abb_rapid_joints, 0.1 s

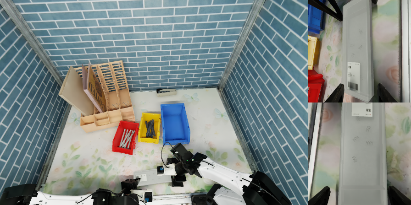R joints 39 70 28 -29 -24 -50, 129 -106 31, -4 51 -86, 100 7 0, 84. L joints -89 68 23 -11 -30 17, 86 45 56, 51 -48 -71, -83 -3 -56, 46. Camera -61 -36 888, 62 -2 -79, -6 -100 -2
T_ROB_R: MoveAbsJ [39.3,70.1,28.0,-28.8,-24.1,-49.8], vmax, fine, tool0;
T_ROB_R: g_MoveTo 84.0;
T_ROB_L: MoveAbsJ [-89.4,67.6,23.5,-11.3,-30.2,17.3], vmax, fine, tool0;
T_ROB_L: g_MoveTo 46.2;

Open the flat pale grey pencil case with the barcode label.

T_ROB_R: MoveAbsJ [39.4,69.9,28.0,-27.7,-23.1,-48.8], vmax, fine, tool0;
T_ROB_R: g_MoveTo 83.9;
T_ROB_L: MoveAbsJ [-89.3,67.7,23.3,-10.3,-31.5,17.0], vmax, fine, tool0;
T_ROB_L: g_MoveTo 45.8;
